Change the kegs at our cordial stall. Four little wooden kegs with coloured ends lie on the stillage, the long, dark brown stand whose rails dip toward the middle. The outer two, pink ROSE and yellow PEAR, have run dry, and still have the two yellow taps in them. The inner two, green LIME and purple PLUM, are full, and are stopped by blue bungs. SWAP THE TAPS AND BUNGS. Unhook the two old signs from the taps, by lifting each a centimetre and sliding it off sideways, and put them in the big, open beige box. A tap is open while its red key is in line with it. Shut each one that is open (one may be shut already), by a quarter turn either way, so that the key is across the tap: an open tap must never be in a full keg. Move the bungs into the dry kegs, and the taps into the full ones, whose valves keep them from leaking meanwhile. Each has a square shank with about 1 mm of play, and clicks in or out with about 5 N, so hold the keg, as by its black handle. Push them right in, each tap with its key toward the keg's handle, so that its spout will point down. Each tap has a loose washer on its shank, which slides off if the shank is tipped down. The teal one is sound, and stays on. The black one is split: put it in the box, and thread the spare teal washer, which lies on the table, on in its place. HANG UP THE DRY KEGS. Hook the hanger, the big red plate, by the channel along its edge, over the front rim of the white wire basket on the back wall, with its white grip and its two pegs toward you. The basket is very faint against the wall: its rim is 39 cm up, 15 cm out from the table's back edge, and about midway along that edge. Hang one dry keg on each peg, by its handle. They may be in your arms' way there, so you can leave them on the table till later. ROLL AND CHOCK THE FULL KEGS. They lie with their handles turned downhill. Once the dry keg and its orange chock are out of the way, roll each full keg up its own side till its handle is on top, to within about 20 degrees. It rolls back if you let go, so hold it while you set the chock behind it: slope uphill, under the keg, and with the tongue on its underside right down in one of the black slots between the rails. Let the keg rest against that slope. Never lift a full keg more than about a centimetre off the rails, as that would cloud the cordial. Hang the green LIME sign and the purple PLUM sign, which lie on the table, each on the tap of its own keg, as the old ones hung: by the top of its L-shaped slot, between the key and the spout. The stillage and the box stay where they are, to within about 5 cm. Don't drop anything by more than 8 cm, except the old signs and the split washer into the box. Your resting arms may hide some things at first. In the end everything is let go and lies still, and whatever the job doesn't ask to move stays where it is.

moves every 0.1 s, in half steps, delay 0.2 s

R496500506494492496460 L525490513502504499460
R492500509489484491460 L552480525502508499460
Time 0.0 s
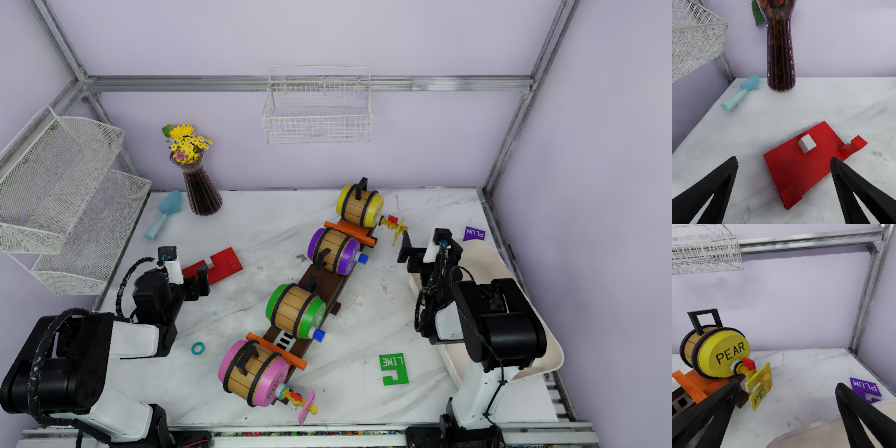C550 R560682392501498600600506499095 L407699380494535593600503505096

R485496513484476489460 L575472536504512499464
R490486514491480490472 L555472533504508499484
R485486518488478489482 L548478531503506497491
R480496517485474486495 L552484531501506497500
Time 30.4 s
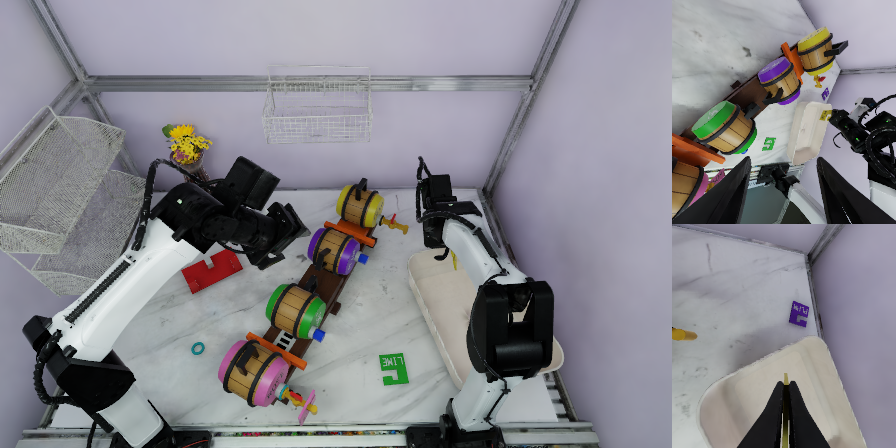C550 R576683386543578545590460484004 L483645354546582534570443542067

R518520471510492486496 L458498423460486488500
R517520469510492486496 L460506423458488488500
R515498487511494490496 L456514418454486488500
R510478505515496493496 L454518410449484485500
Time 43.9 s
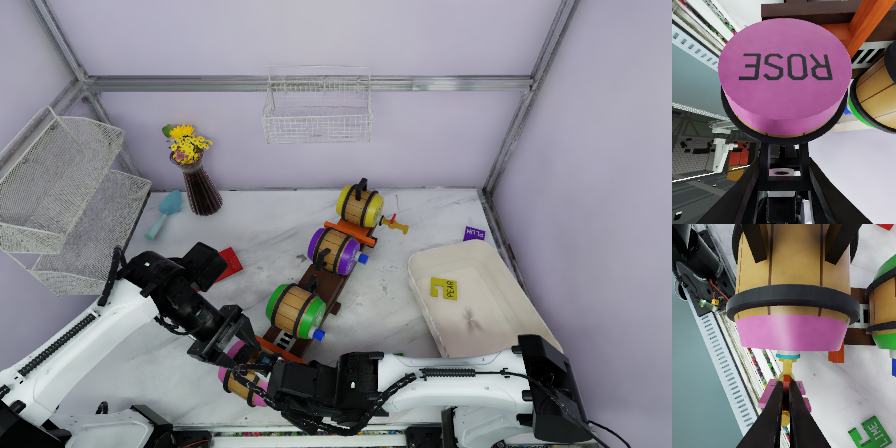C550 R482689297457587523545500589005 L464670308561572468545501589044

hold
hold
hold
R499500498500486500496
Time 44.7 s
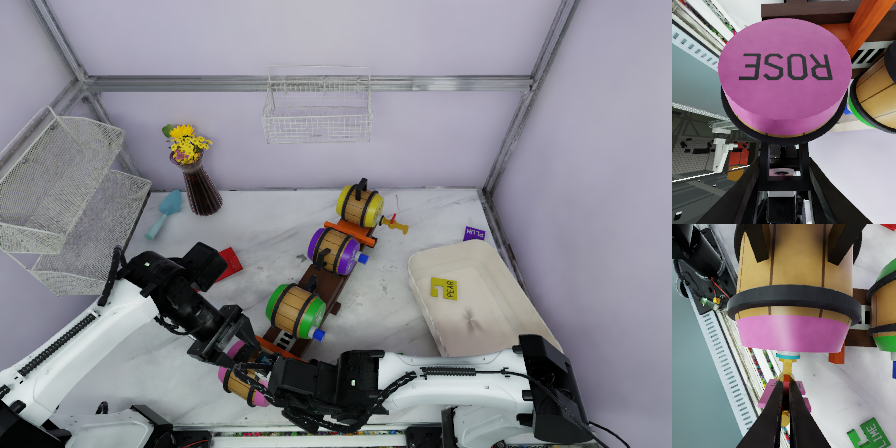C550 R483689297456588520542500591005 L464670308561572468545501589044

R497500490503446503495
R497500490503446503495
R497500490501446504495
R497500490501446504495
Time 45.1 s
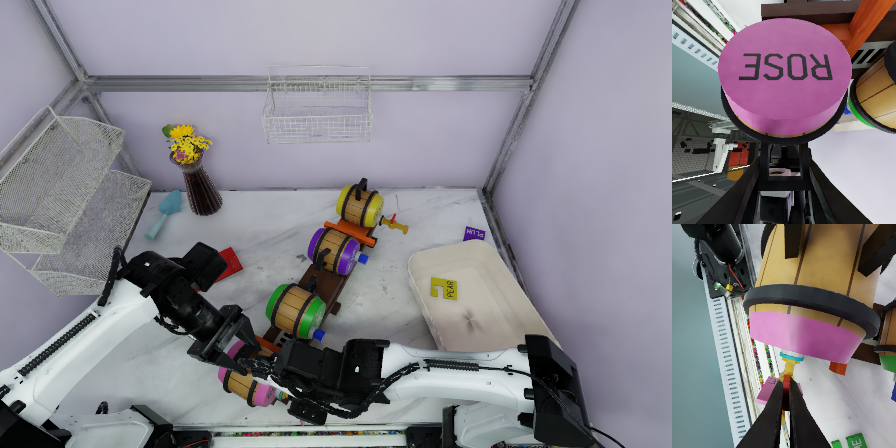C550 R483689297453588510522501597005 L464670308561572468545501589044

R497500490501444504495
R496500489503444503495
R496500489501444502495
R496498489501444502495
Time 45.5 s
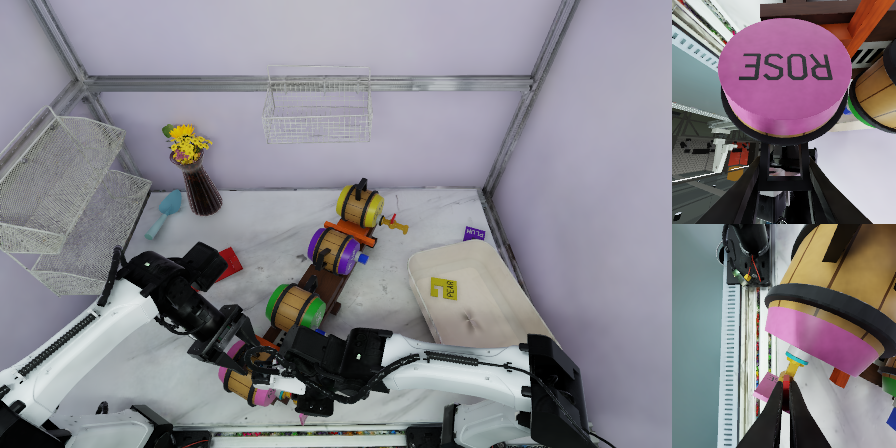C550 R483689297451587499500501600005 L464670308561572468545501589044

R496498489501444502495
R496498489501444502495
R496498489499444503495
R498498488499444503495
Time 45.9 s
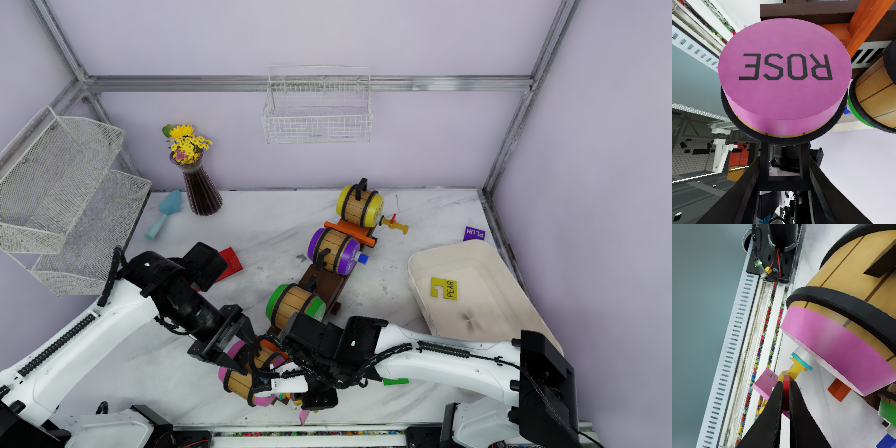C550 R483689297453588487474501597005 L464670308561572468545501589044

R498498488499444504495
R498500488499444504495
R498498488497446505495
R498498488497446503495
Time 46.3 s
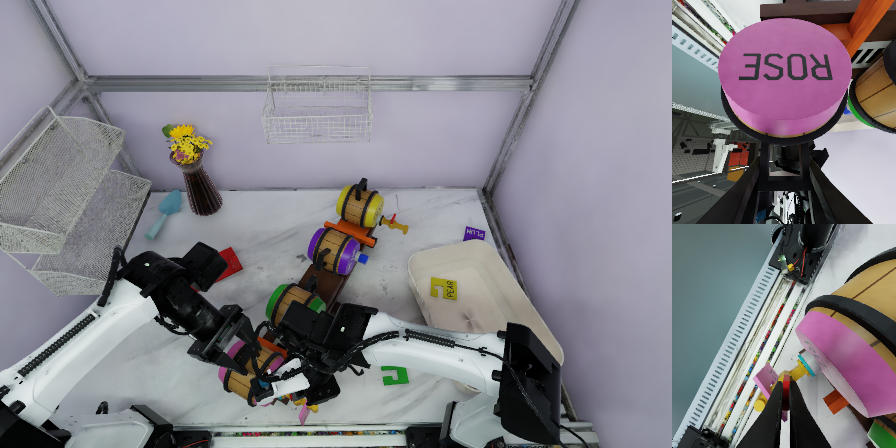C550 R483689297458588478455501589005 L464670308561572468545501589044

R499498490497446503495
R501498489497446503495
R501500489496446506495
R501500489496446506495
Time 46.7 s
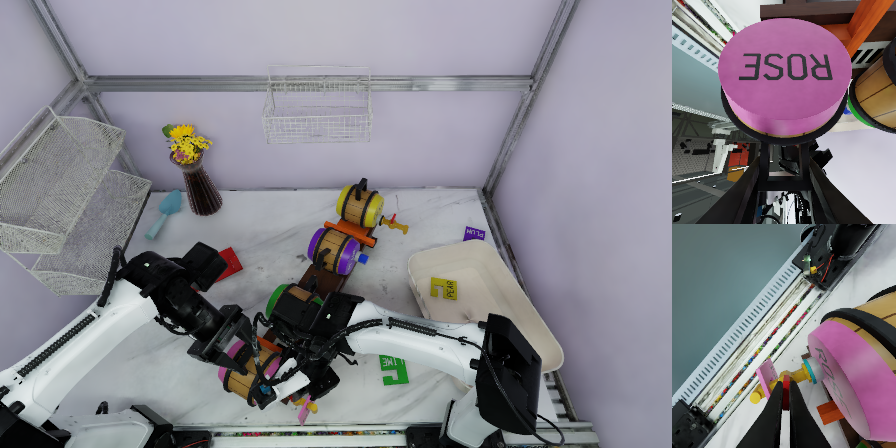C550 R483689296465588468435501576005 L464670308561572468545501589044

R501498489496446506495
R501498491495448504495
R501498491495448504495
R501498491493462504495
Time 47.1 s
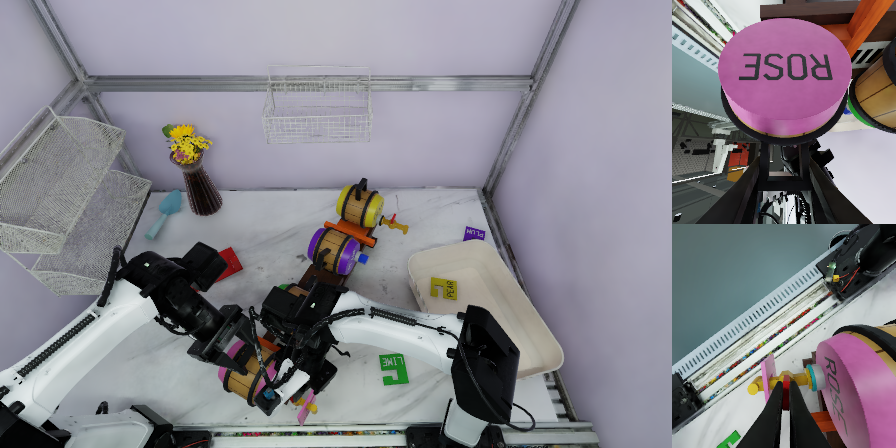C550 R483689296473588461419501558005 L464670308561572468545501589044

R501500491494476506495
R499498492494486506495
R498498492494492506495
R496498493493494504495
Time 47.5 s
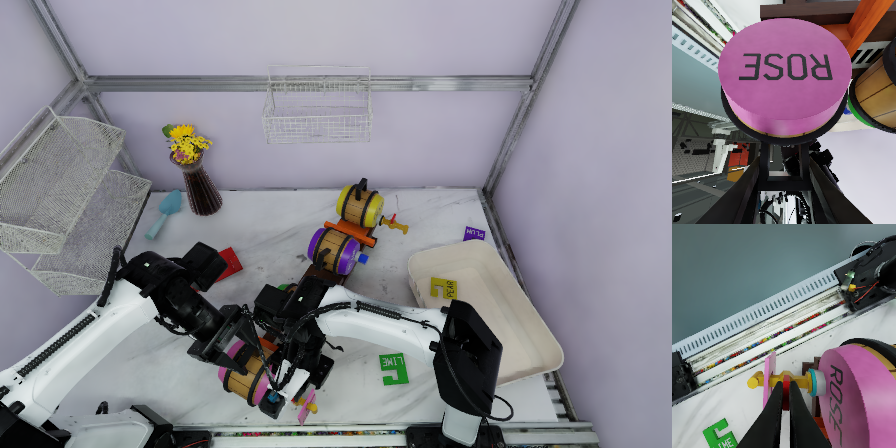C550 R483689296480588457410501545005 L464670308561572468545501589044

R496498493493494504495
R496498493493496504495
R496498493494496502495
R496498493494498502495
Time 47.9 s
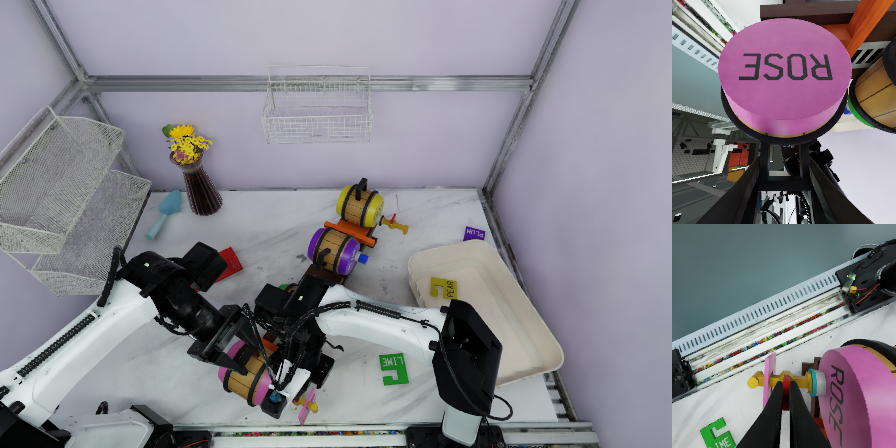C550 R483689296480588457410500543005 L464670308561572468545501589044

R496498493
R496498495
R497498497
R497498497
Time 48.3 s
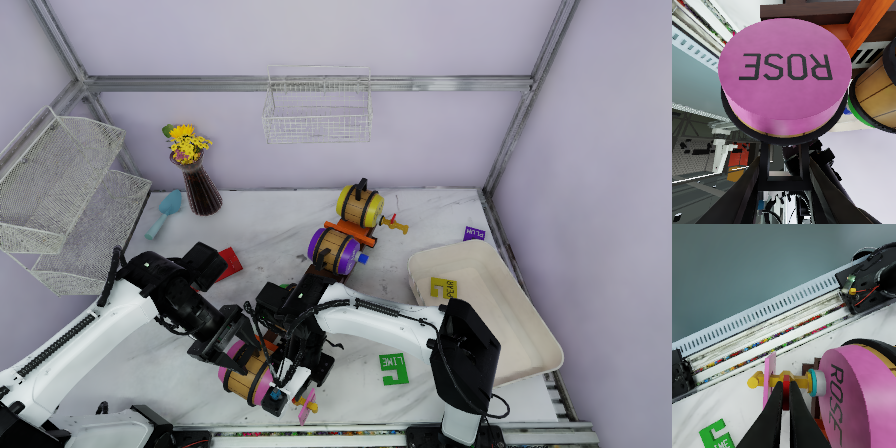C550 R483689296480587455410501543005 L464670308561572468545501589044

R497498497
R497498497
R497498497
R497498497
R497498497
R497500497
R497500497
R497498497
R499498496498500501515
R499498496498500501515
R499500498500500500512
R511506507506500494500
R514508510508502491500
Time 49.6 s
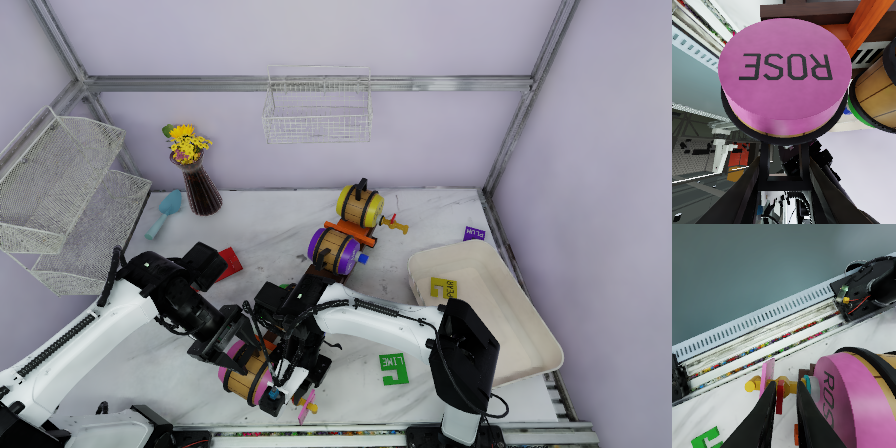C550 R481687295476584452409499542019 L464670308561572468545501589044

R514508510508502491500
R514508510508502491500
R513508508506502492500
R512506504504500494500
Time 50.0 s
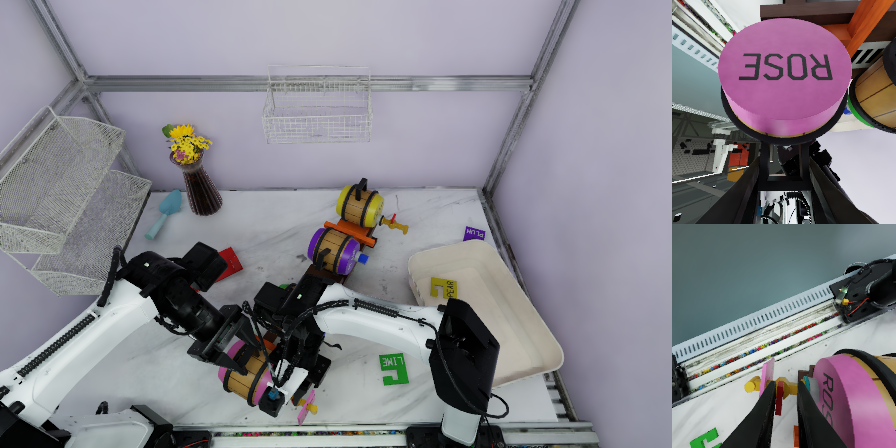C550 R481688295477584452409499542019 L464670308561572468545501589044

R509504503
R506502500
R504500499
hold
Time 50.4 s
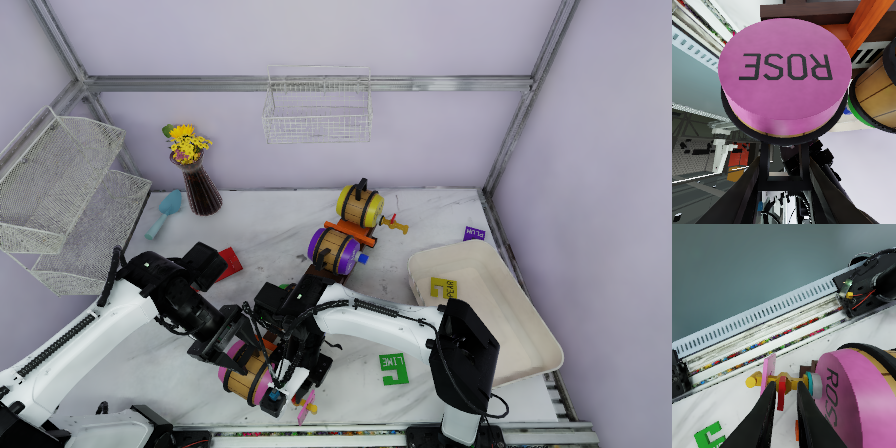C550 R482688296479586454409500542019 L464670308561572468545501589044

hold
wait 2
R506478506506502498500
R513456515509502495500
R514446504524504490500
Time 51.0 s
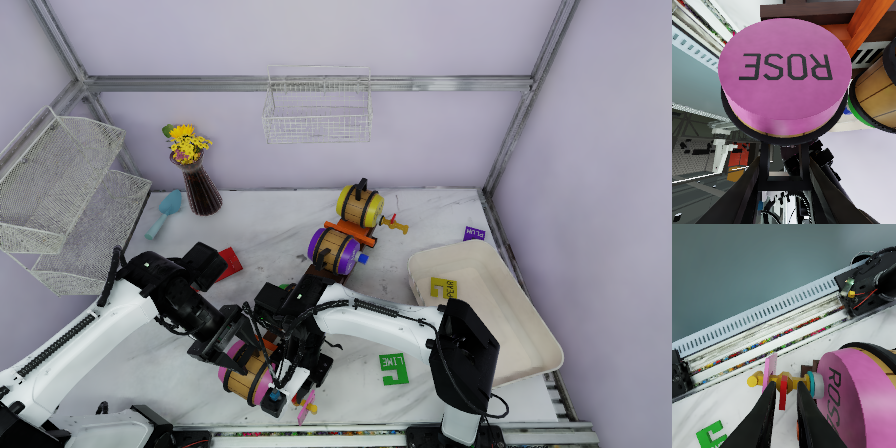C550 R483688296479587454409500542019 L464670308561572468545501589044

R514446491535506484500
R517462475543508477500
R519470475547510476500
R516492491542512480500
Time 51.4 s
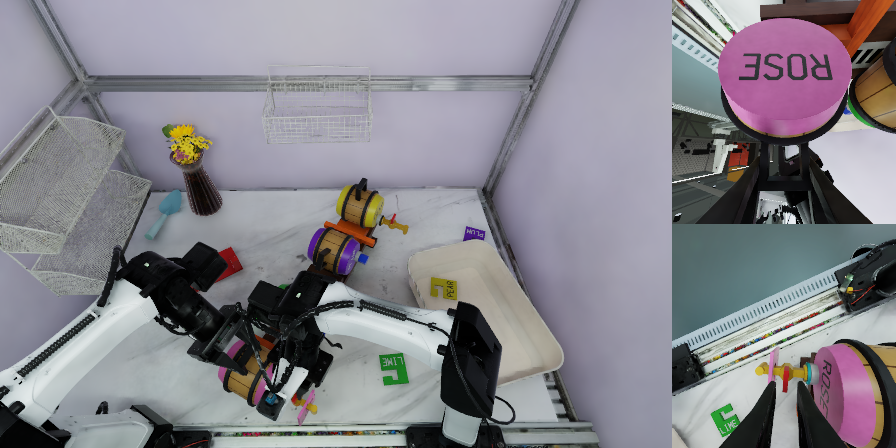C550 R484682295484592464409500541019 L464670308561572468545501589044

R513504502533514485500
R509512510527514491500
R505514509521512493500
R503514503518508496500
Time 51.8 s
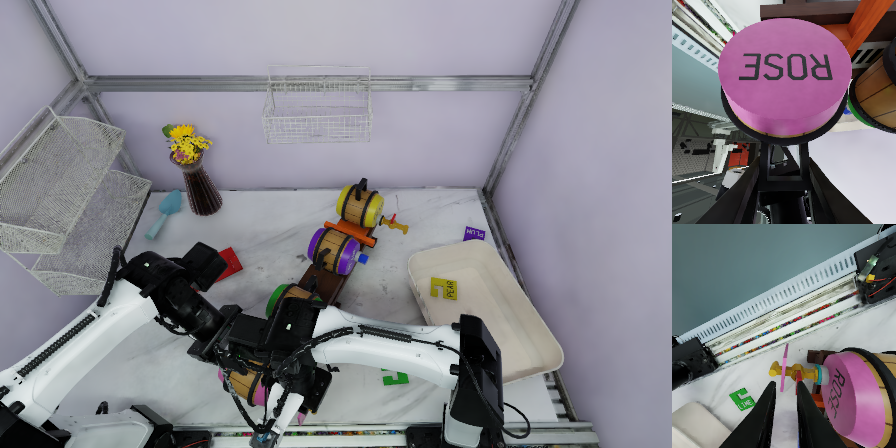C550 R486682291494598482410502543019 L464670308561572468545501589044

R499512503516506499500
R498514501515506499500
R496512501513504500500
R494506502509504503500
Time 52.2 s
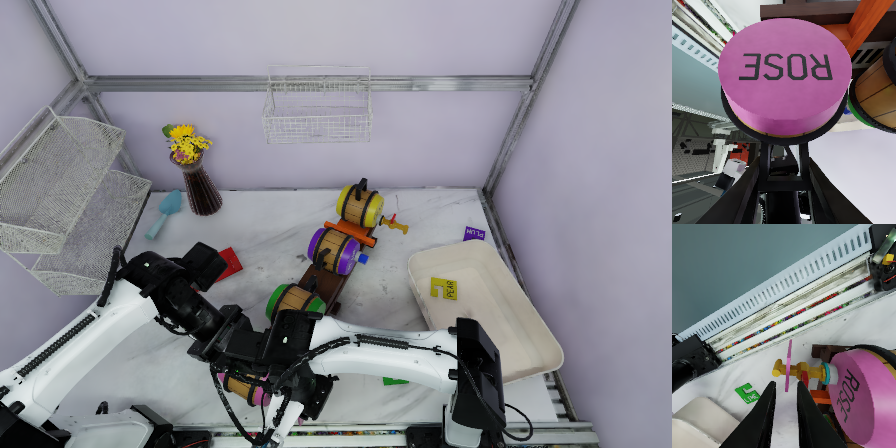C550 R487684291498599489411504545019 L464670308561572468545501589044

R493502504508504504500
R493502504506502504500
R492500502504502505500
R492500502504502505500
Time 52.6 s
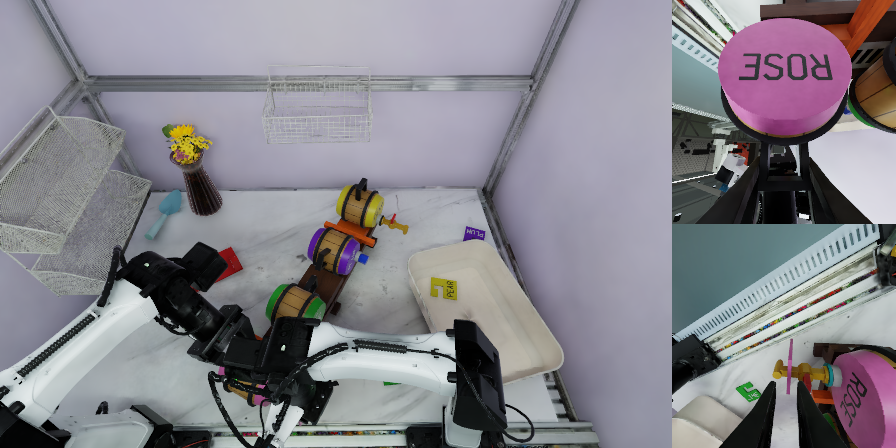C550 R487685291499600492411503546019 L464670308561572468545501589044

R494500500
R494498500
R496496501
R498496501
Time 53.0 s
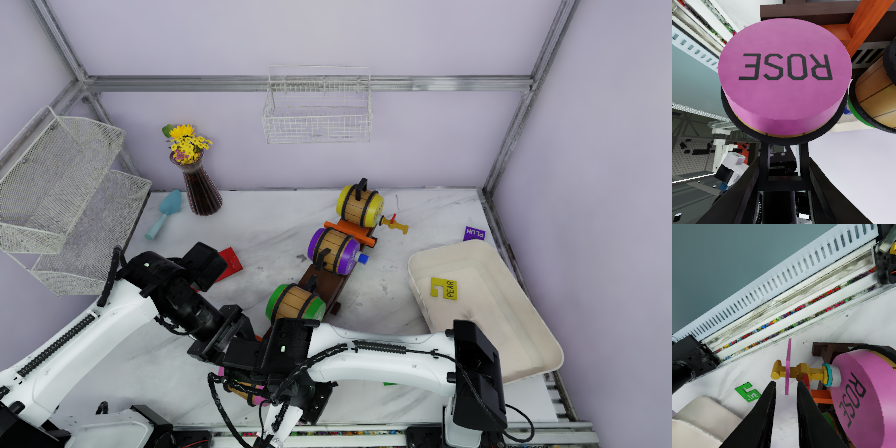C550 R487686291499600493412502547019 L464670308561572468545501589044

R500496500
hold
hold
hold
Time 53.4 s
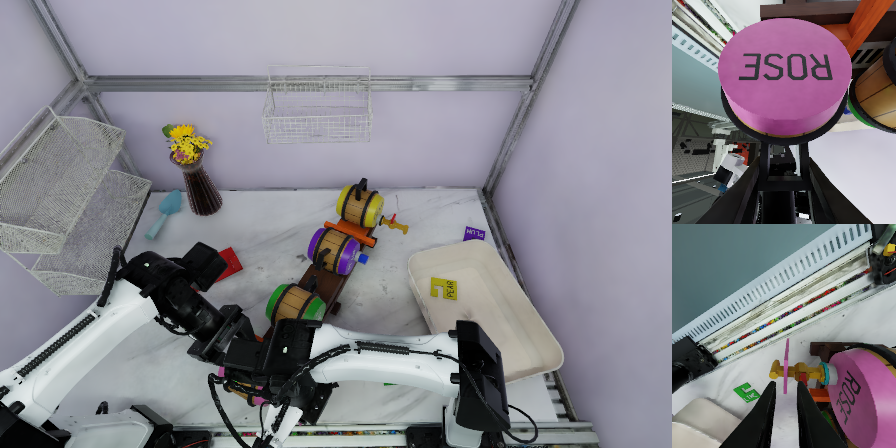C550 R486685291497600494412500547019 L464670308561572468545501589044

hold
R501516496501500504494
R499528492502502506494
R499526492504502505500
R490520495502502508500
R485516501502502508500
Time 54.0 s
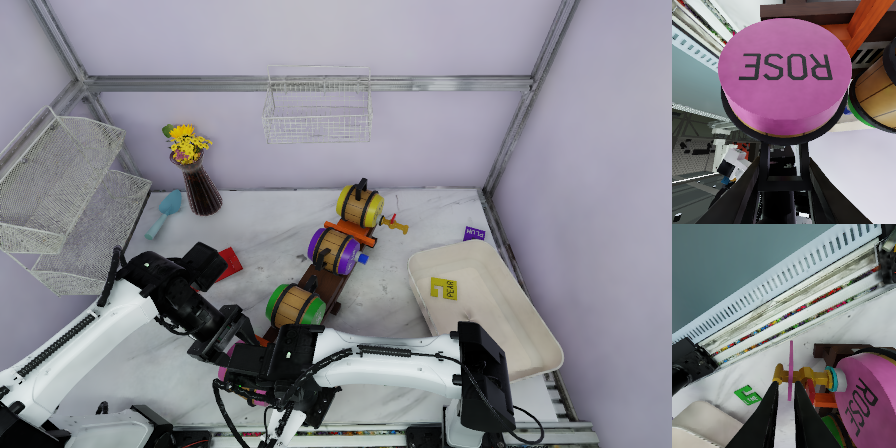C550 R488688290497600494412500547014 L464670308561572468545501589044

R490514501502502506500
R492514501
R494514500
R494514500
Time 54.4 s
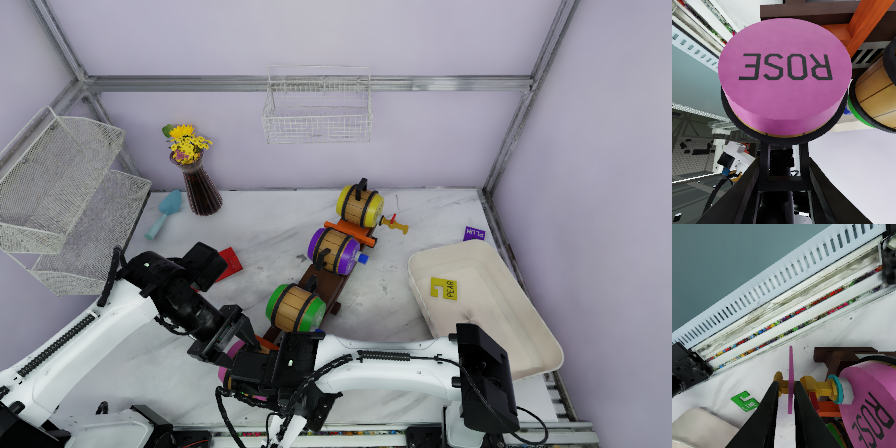C550 R487691289495600495412498548014 L464670308561572468545501589044

R494514500
R494514500
R494510500
R494504500
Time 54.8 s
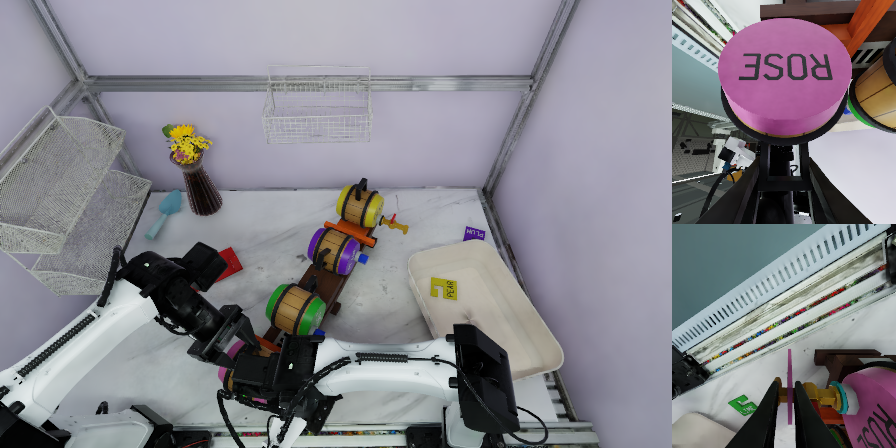C550 R487694289495600495412498548014 L464670308561572468545501589044

R494502500
hold
hold
hold
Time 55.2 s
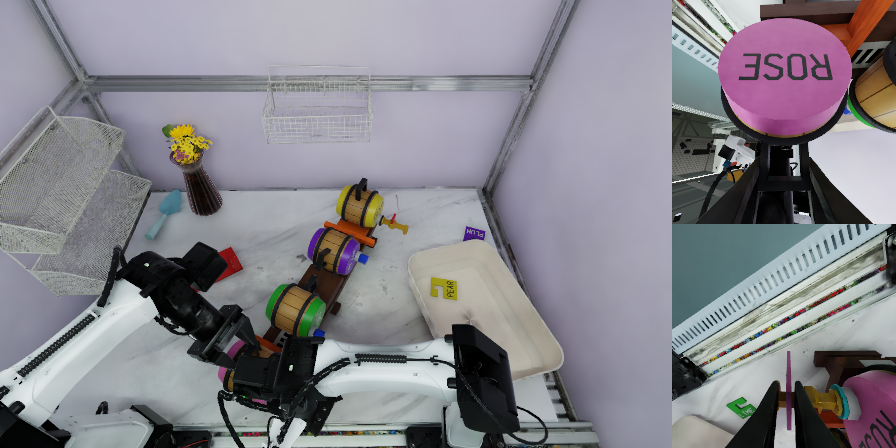C550 R486695289494600496412497548014 L464670308561572468545501589044

hold
R500502500499500498486
R502502499499500498486
hold
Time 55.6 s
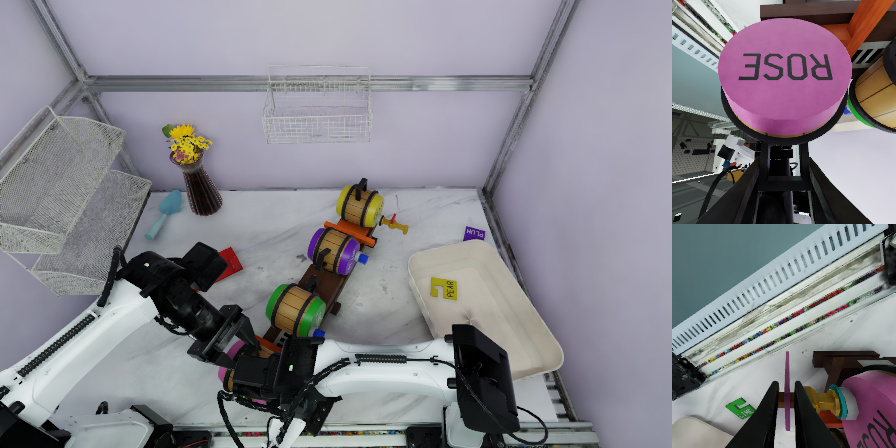C550 R486694289494600496412496548009 L464670308561572468545501589044

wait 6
R500494500
R499488498
R499482498
R497478497
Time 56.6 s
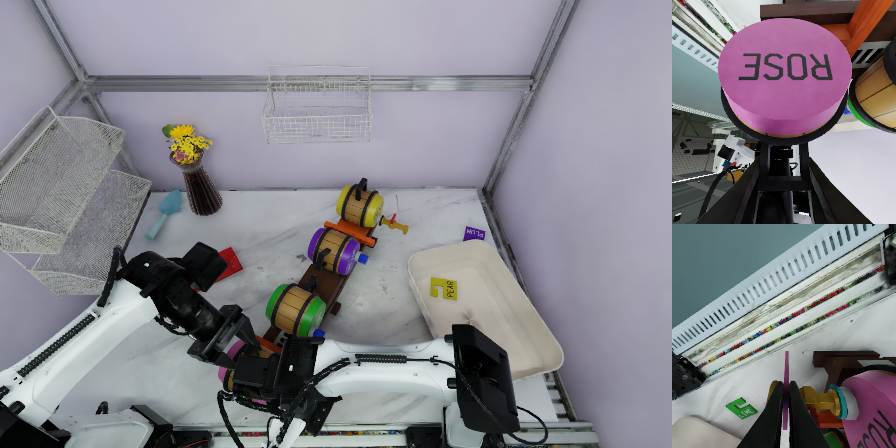C550 R486694289494600496412497548005 L464670308561572468545501589044

R497482497
R497488497
R497492499
R496492499
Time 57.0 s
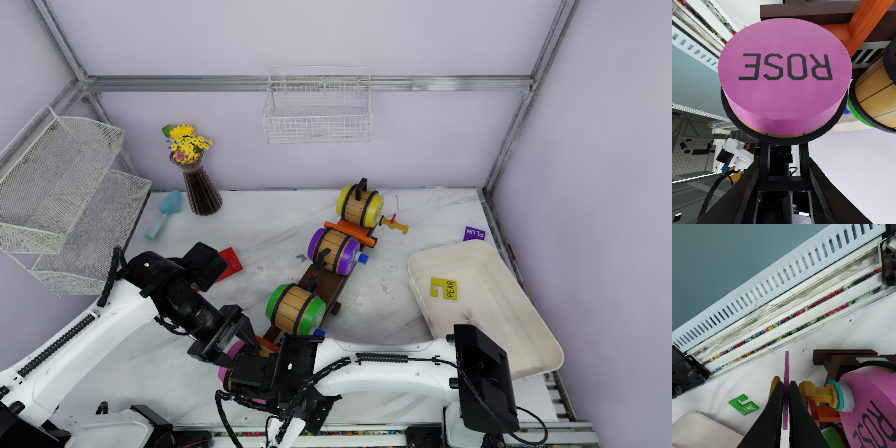C550 R487692289495600496412498548005 L464670308561572468545501589044

R494492500
R494494500
R497498499
hold
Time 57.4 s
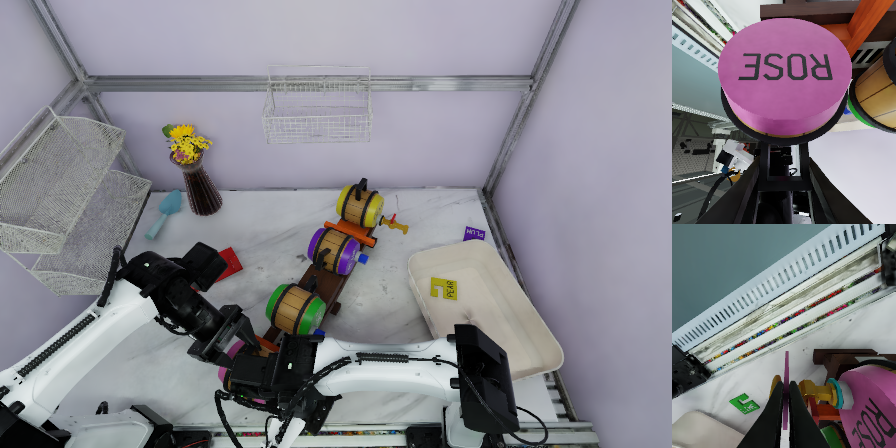C550 R486692289494600496412497548005 L464670308561572468545501589044

hold
R496500495
R494500489
R492500488
R491500486
R488498483
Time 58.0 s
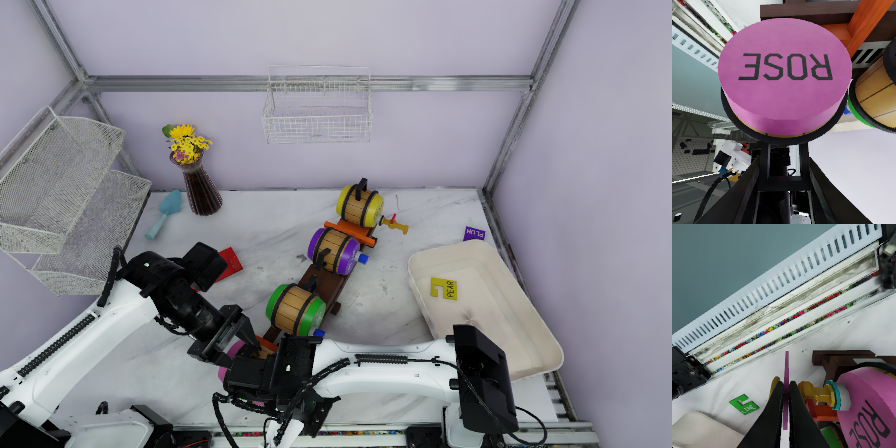C550 R486692288495600496412497548005 L464670308561572468545501589044

R486498477
R486498475
R486500477
R488500483
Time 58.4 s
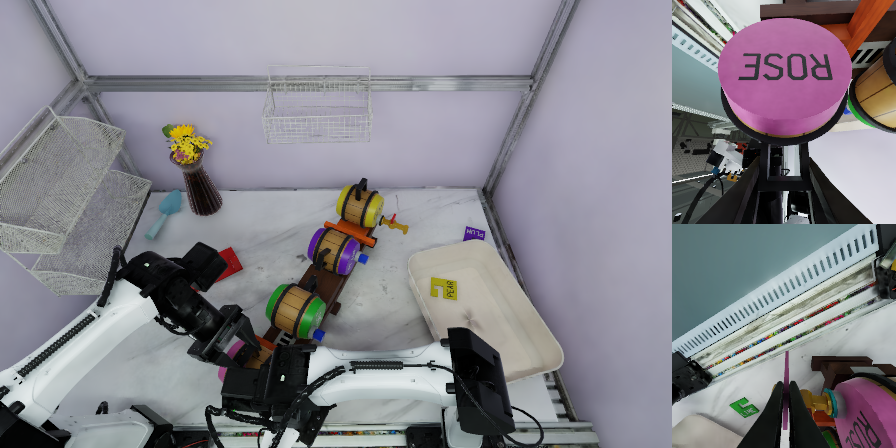C550 R484692284495600495412497547005 L464670308561572468545501589044

R492500490
R493500492
R493498492
R490498489
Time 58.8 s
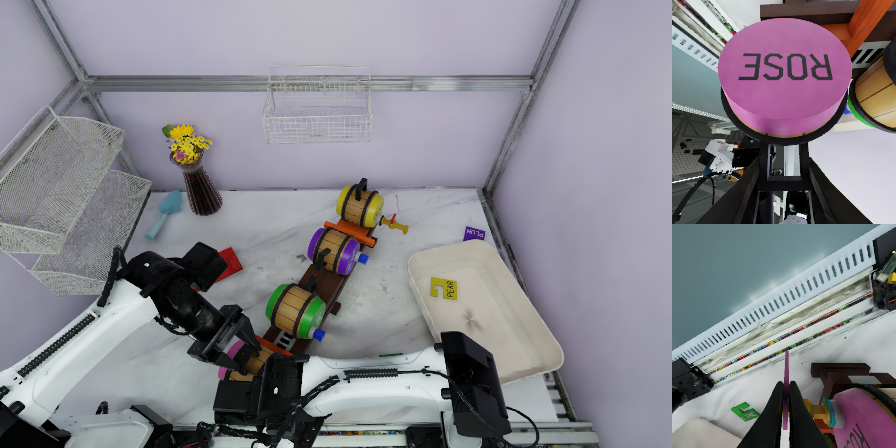C550 R482692281495600495412498547005 L464670308561572468545501589044

R490498489
R493500492
R497500497
hold
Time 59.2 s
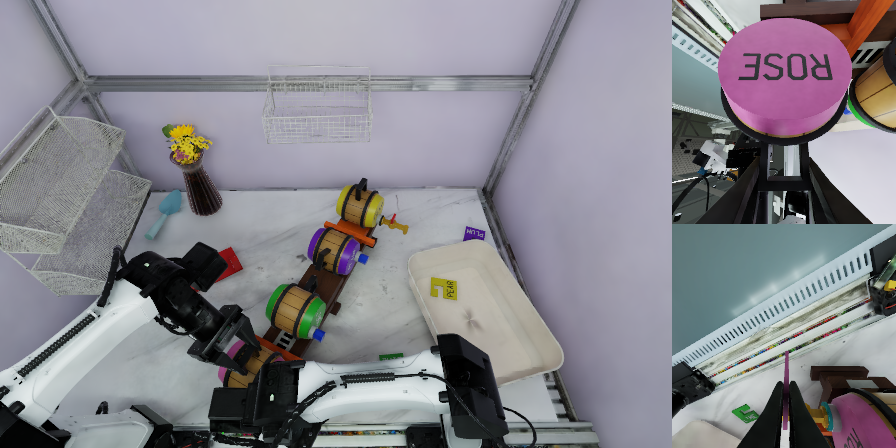C550 R481692278495600495412498547005 L464670308561572468545501589044

R497500505
R497500505
R497500505
hold
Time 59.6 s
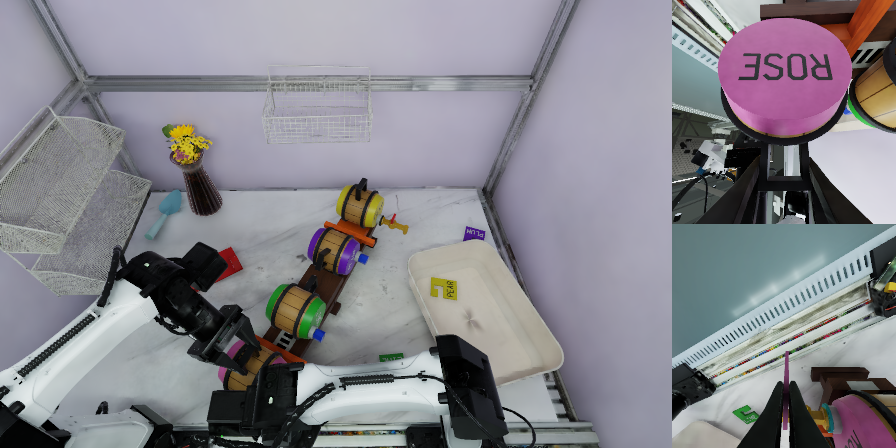C550 R481692278495600495412498548005 L464670308561572468545501589044

hold
hold
hold
L495502497497500503490
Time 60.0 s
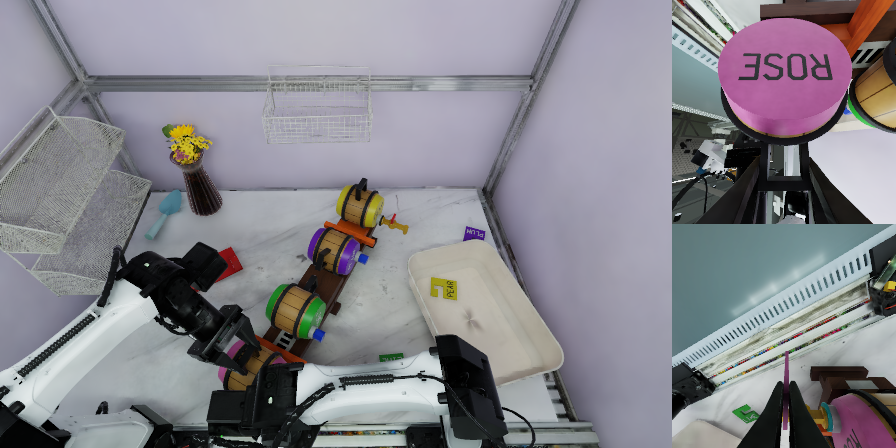C550 R481692278495600496412497548005 L464670308561572468545501589044

L491504492496500506490
L494502494497500505537
L496502495497500503537
L497502497499500503532
L497500499
R521492487501502502496 L483484506510488497500
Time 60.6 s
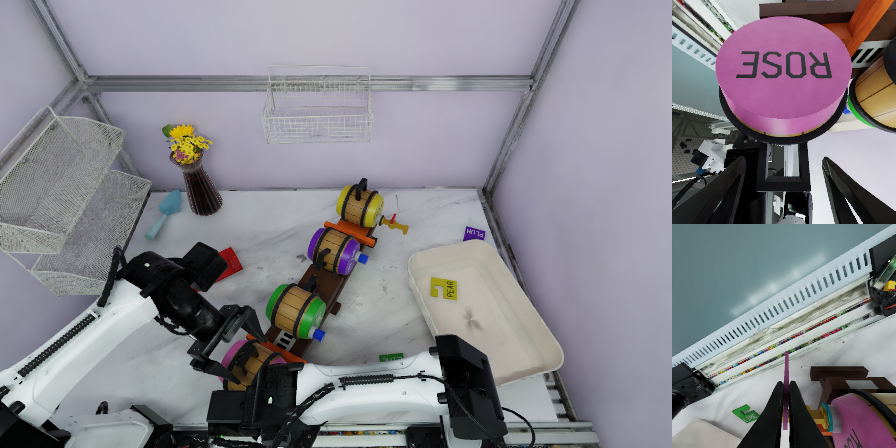C550 R481692278495600496412497548005 L464670308562572468545501589079

R541484476 L469468514521476493500
R570484481506516506496 L461448523531476492460
R588480492510526511496 L466436530538482494460
R573486504510528511496 L477452526528490501479
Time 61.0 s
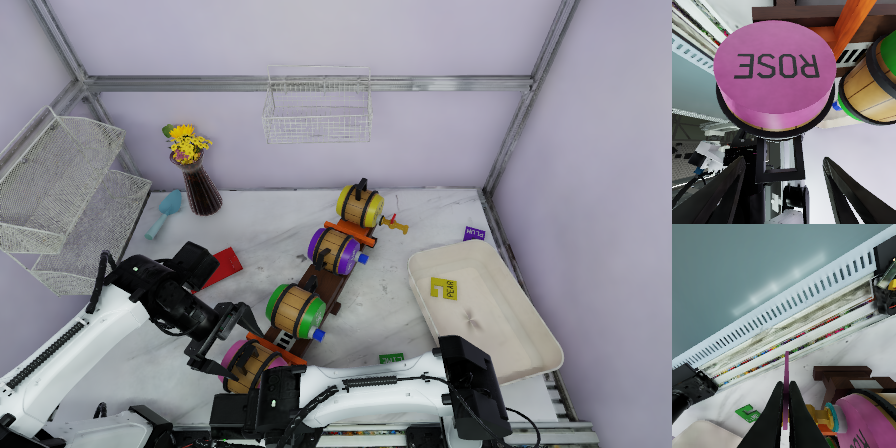C550 R483691277495600496413497549005 L463668310566571477540493591071

R564488517511534513496 L487456536530504509500
R566494522513540515496 L492460540533516517500
R557498519512532511496 L492468534529516518500
R561490526513534513496 L492478534530520520500
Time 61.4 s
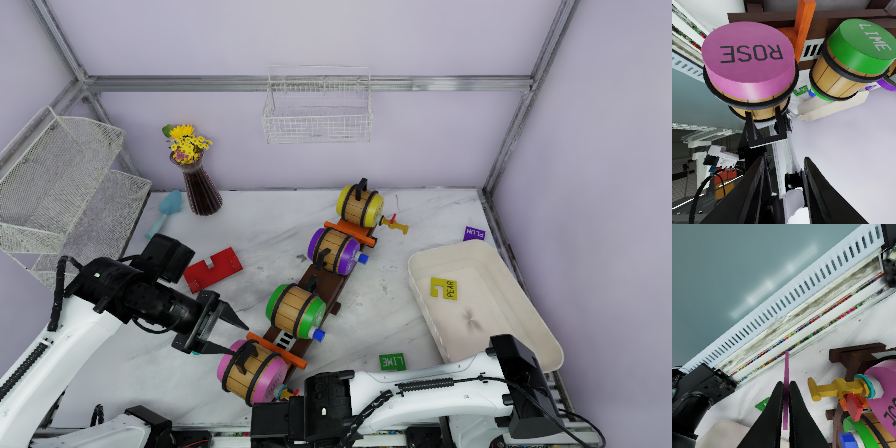C550 R495689278489599502420490559005 L461659315570571491535477591041

R564488534515538514496 L493482530531524524500
R558494529512534511496 L494484525526522521500
R564488536514536510496 L495488531528524522500
R568488541514538510496 L494492533531526524500
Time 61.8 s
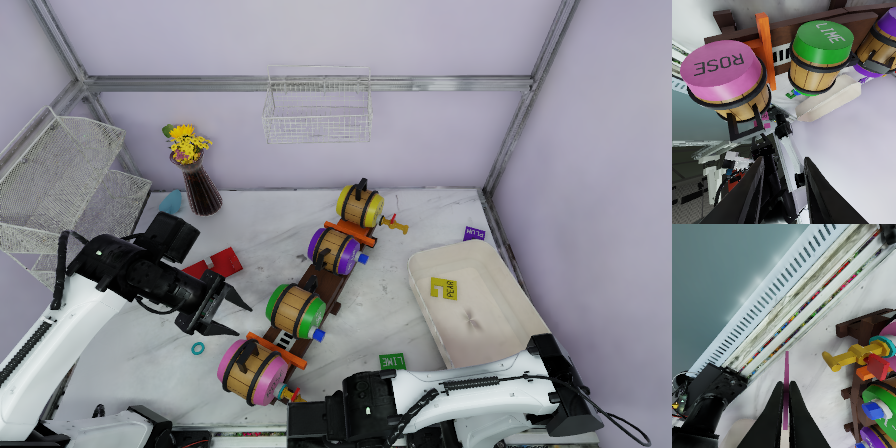C550 R505687281484598510432482571005 L462654321566575495545466583041

R562494536513534508496 L495492531528522522500
R567490545513536508496 L497496535531524524500
R569490551515538508496 L498500539533526523500
R562494547515534506496 L497500535530524522500
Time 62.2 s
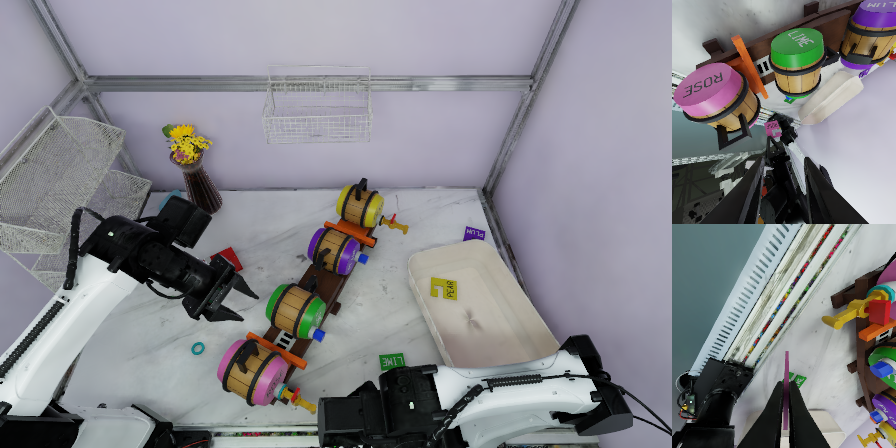C550 R515684286480596519447473580004 L464653327560580497558460571041

R567490552515536508496 L500504540530526522500
R569490557515538508496 L502504544535528522500
R561492552515534506496 L502502539532524521500
R564490553515534506496 L504508543535526522500
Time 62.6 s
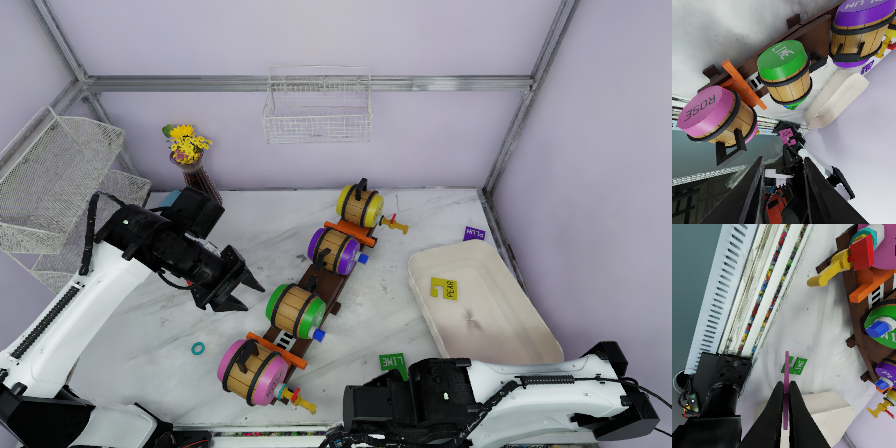C550 R524681293479594528464466587004 L466654332554584499569456558041

R565490557517536507496 L508508550537528522500
R559494552515532506496 L507506548534524520500
R560492554516532505496 L512510555537528522500
R560488556517532507496 L515514560541532522500
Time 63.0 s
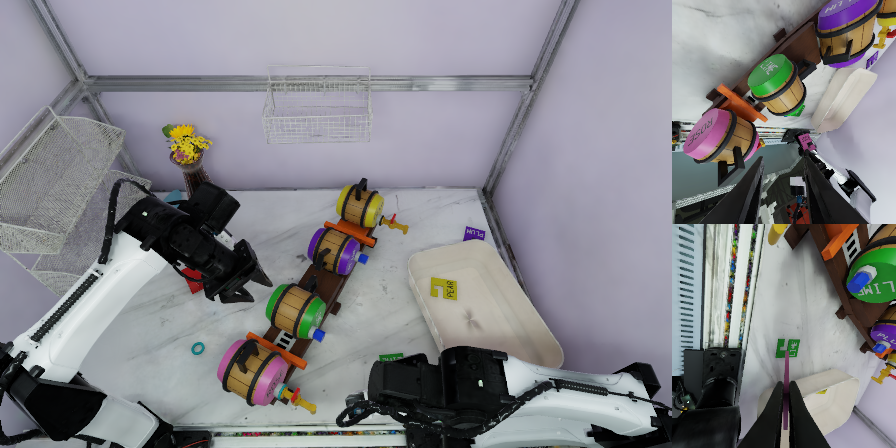C550 R531679301480591537481460589005 L468656337549587502578456545041

R560488560516532505496 L522518568546536525500
R555488558516528505496 L526522572549538526500
R542490551515522508496 L529522575549538526500
R533490548516516510496 L529520577549540528500
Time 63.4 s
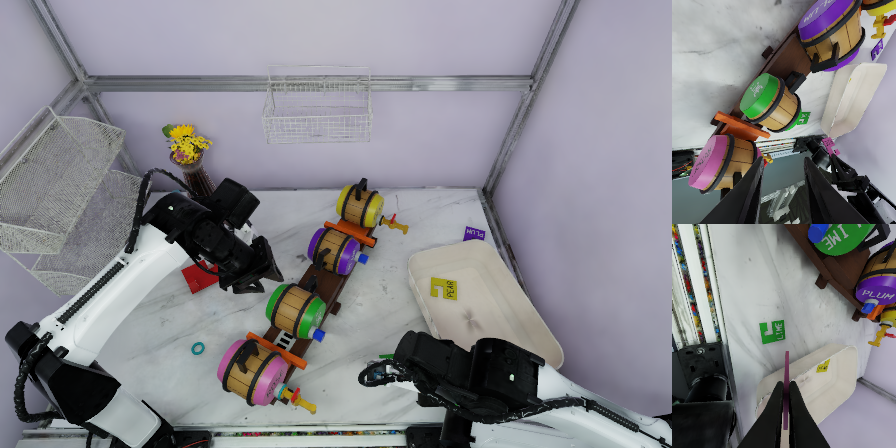C550 R542676309485587547504453588004 L473660343543590506587457525041

R526490548516514510496 L532518578551540527500
R523488549516514511496 L534518577551540527500
R522488556517516513496 L537516574549540528500
R524486561520520515496 L539514575549538528500
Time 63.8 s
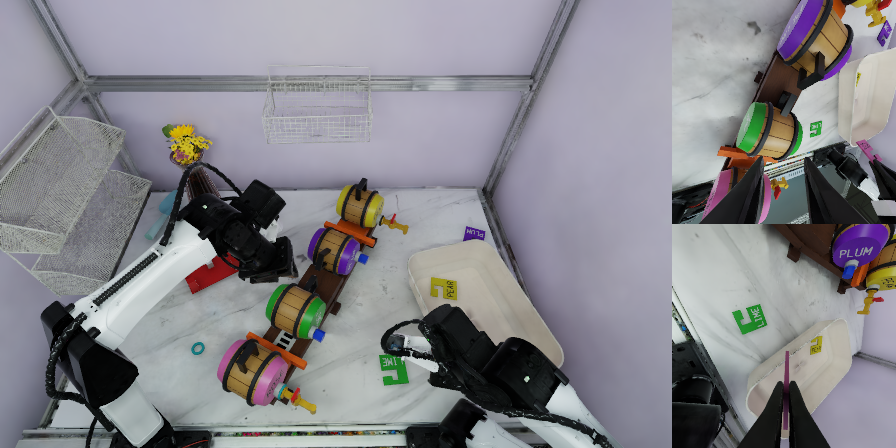C550 R551674317493583555521448583005 L479666351535593514594465499041

R529486568522524516496 L543512574550538530500
R528484573525526517496 L543510574550538530500
R529486577527530518496 L545504574550538530500
R528488579527530518496 L546500571550538530500
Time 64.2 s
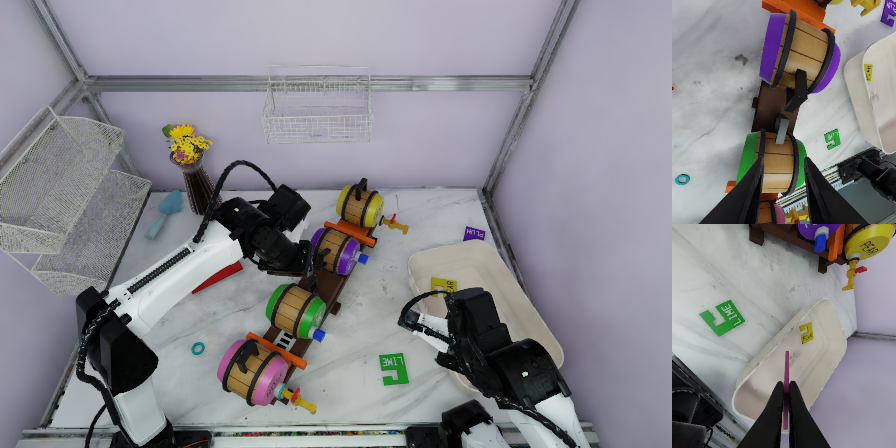C550 R560672326501579561542444572005 L487673359528593524594479471041

R529492575529534518496 L529490556539526523500
R531494574530538520496 L514484542530514515500
R531498568532542519496 L500478532522504510500
R536500564533546519496 L497476528519500506500
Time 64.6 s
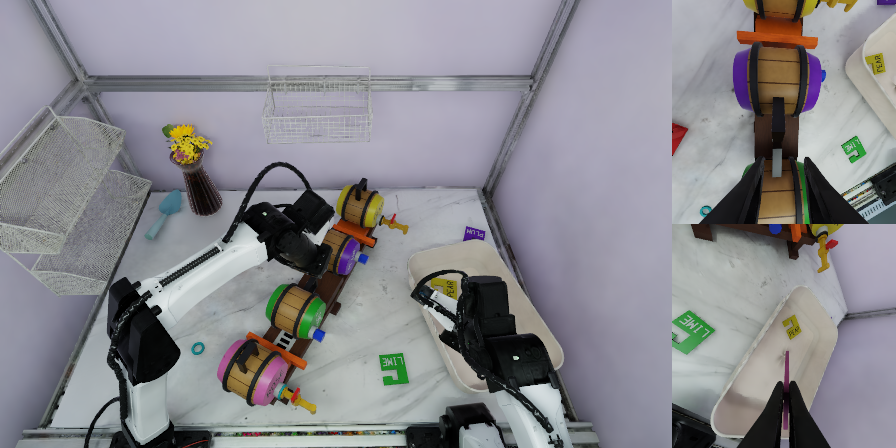C550 R565673334507575566556443560005 L493676364524592531589492455041

R536504558533550519496 L497478524516498505500
R538506553533554519496 L497478524515498506500
R538512546535556518496 L498482520512498504500
R536518539535556516496 L499492511508498504500
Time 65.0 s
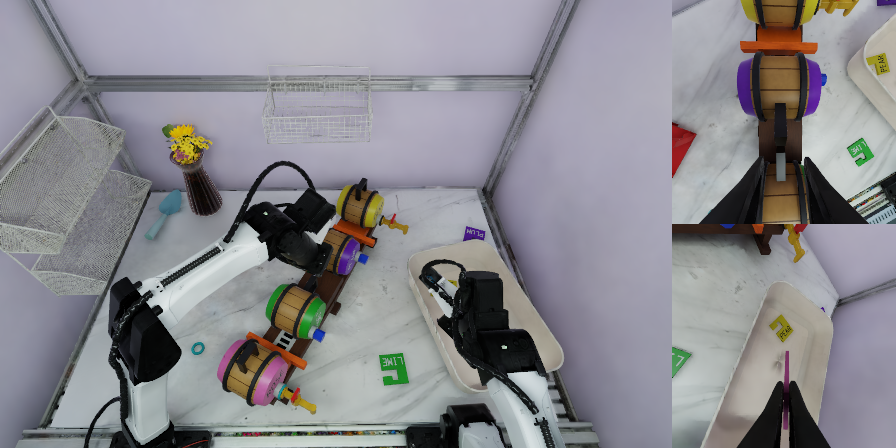C550 R570677342517570569573444539005 L493674367523590536588496453041

R532524527535556516496 L499504503
R526522523535550516496 L499506498
R523512518533542512496 L499506498
R520506515531536511496 L499506498
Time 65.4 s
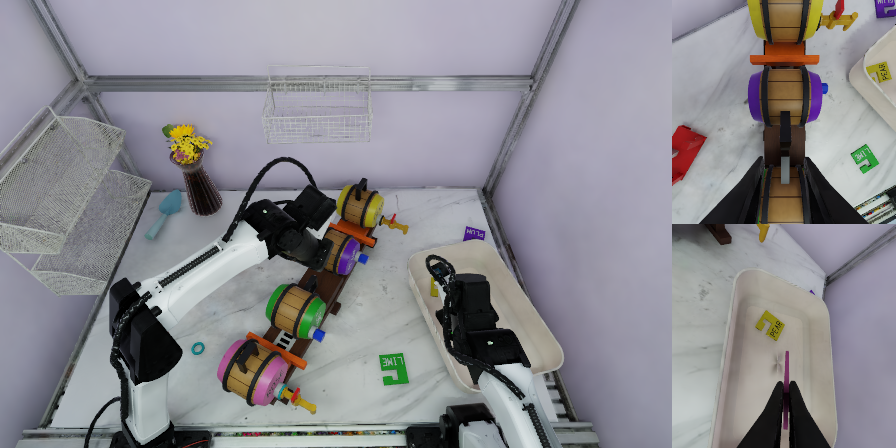C550 R574683344528567569582446518005 L493672368521589540589499454041

R513502513528530508496 L499504498
R509504510525526506496 L499504498
R508506506521522506496 L499504498
R510504505521520506496 L499504498
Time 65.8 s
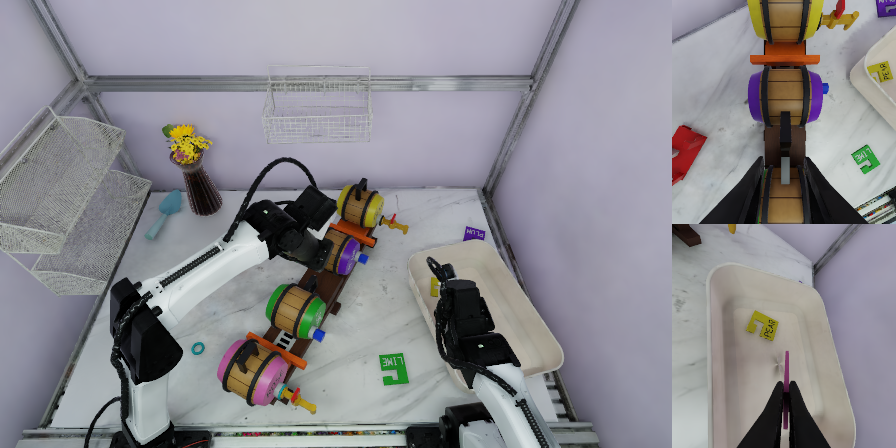C550 R575687345536563568586449502005 L493672368521589540589500454041

R510504505521518506496 L499504498
R508506504518518505496 L499504498
R506504504516514503496 L499504498
R504496507516512503496
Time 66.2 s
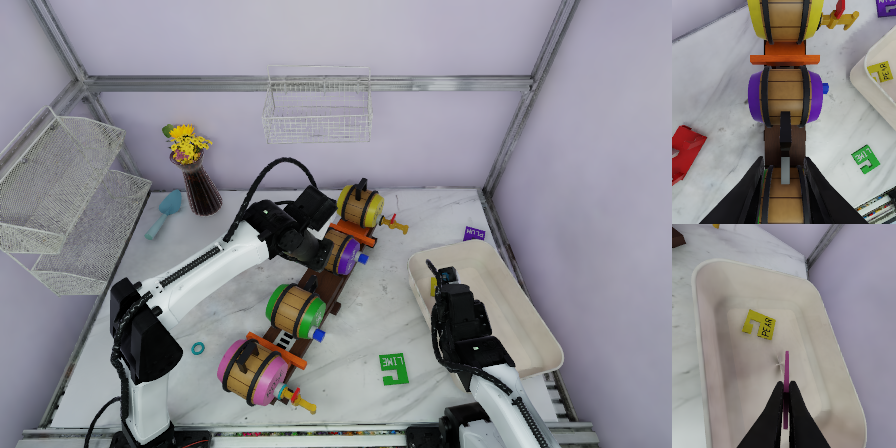C550 R576690344540562568587451493005 L493672368521589540589500454041

R504492507515508501496
R504492507513506502496
R502492508513504500496
R502494506511504501496
